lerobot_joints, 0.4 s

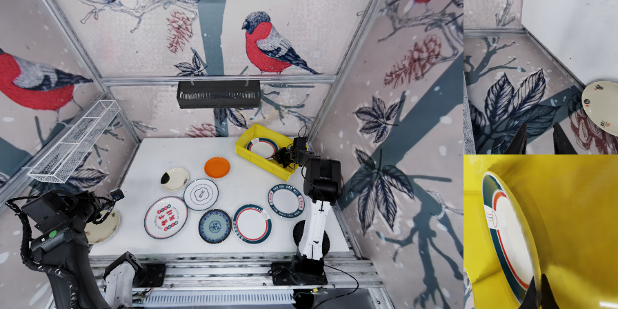R joints -10 134 94 -14 -35 51, 559 -306 37, 57 49 -66, -50 -43 -75, 5. L joints 44 41 44 -38 16 101, 218 446 242, 75 35 -57, -52 -23 -82, 28. Camera -52 -56 795, 64 0 -77, -1 -100 -1
{"right_j1.pos": -10.1, "right_j2.pos": 134.3, "right_j3.pos": 93.9, "right_j4.pos": -13.9, "right_j5.pos": -35.0, "right_j6.pos": 50.9, "right_grip.pos": 6, "left_j1.pos": 43.9, "left_j2.pos": 40.9, "left_j3.pos": 43.9, "left_j4.pos": -38.3, "left_j5.pos": 16.3, "left_j6.pos": 100.9, "left_grip.pos": 30}

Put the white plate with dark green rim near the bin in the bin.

{"right_j1.pos": -10.1, "right_j2.pos": 134.3, "right_j3.pos": 94.1, "right_j4.pos": -14.7, "right_j5.pos": -35.0, "right_j6.pos": 50.8, "right_grip.pos": 17, "left_j1.pos": 43.9, "left_j2.pos": 40.9, "left_j3.pos": 43.9, "left_j4.pos": -38.3, "left_j5.pos": 16.3, "left_j6.pos": 100.9, "left_grip.pos": 30}
